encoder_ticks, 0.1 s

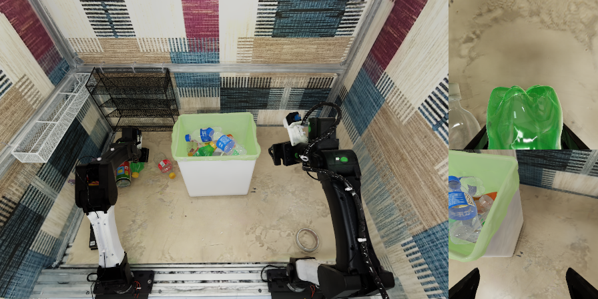R joints 3 75 96 -64 -14 -7, 332 -246 349, 68 28 -67, 31 -95 -9, 89. L joints 5 126 94 -27 -7 7, 534 369 36, 48 17 -86, 3 -98 -17, 63. Camera -107 -49 914, 61 -1 -79, -1 -100 0
2088,2896,3137,1321,1885,1969,89,2102,3483,3112,1746,1974,2129,63

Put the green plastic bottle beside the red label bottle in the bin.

2004,2767,2962,1364,1953,2035,90,2104,3497,3132,1737,1977,2135,30
